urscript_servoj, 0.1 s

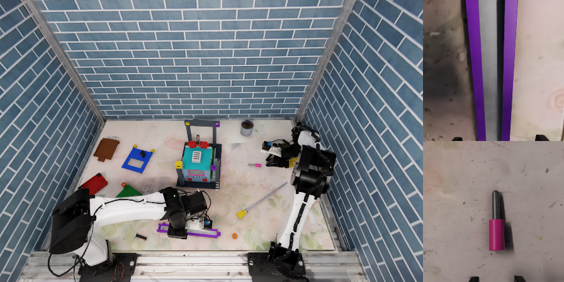R joints -19 128 99 -68 -37 -102, 411 -345 53, 11 60 -80, 98 -18 0, 27. L joints -67 97 64 -56 0 28, 113 40 54, 0 0 -100, -100 10 0, 54. Camera -120 -86 875, 63 1 -78, 0 -100 -2
servoj([-0.3287, 2.2302, 1.7228, -1.1814, -0.6407, -1.7753]) # right
rq_move(182) # right
servoj([-1.1747, 1.6983, 1.1098, -0.9861, -0.0004, 0.4967]) # left
rq_move(111) # left

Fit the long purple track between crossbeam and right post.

rq_move(181) # right
servoj([-1.1686, 1.7421, 1.0862, -0.9013, 0.0068, 0.4942]) # left
rq_move(107) # left
